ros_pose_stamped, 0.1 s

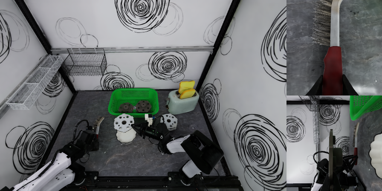R 240 1 184, 36 93 1, -1 1 -100, 6. L 192 260 49, 55 1 -83, 10 -99 5, 31. Camera -148 -69 882, 67 1 -74, 0 -100 -1
right_pose: {position: {x: 0.2400, y: 0.0008, z: 0.1837}, orientation: {x: -0.691, y: 0.131, z: -0.125, w: 0.700}}
right_gripper: {position: 0.0057}
left_pose: {position: {x: 0.1924, y: 0.2604, z: 0.0486}, orientation: {x: 0.956, y: 0.055, z: 0.289, w: 0.010}}
left_gripper: {position: 0.0311}

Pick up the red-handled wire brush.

right_pose: {position: {x: 0.2400, y: 0.0008, z: 0.1839}, orientation: {x: -0.690, y: 0.131, z: -0.125, w: 0.701}}
right_gripper: {position: 0.0000}
left_pose: {position: {x: 0.1987, y: 0.2372, z: 0.1095}, orientation: {x: 0.919, y: 0.125, z: 0.340, w: 0.155}}
left_gripper: {position: 0.0000}
